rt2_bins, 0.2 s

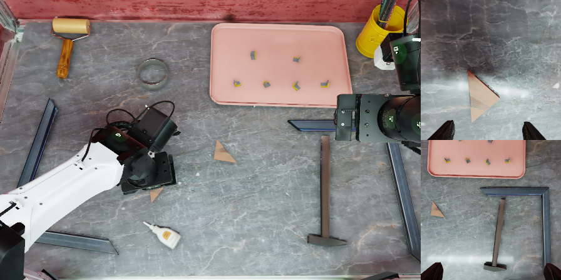R 276 -245 328, 47 -1 -89, -1 -100 1, 88. L 257 127 58, 12 -9 -99, 19 -98 11, 61. Camera 15 13 836, 40 -1 -92, 0 -100 1

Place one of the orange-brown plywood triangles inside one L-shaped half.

0 128 128 128 128 128 128 0 128 127 128 127 127 128 81
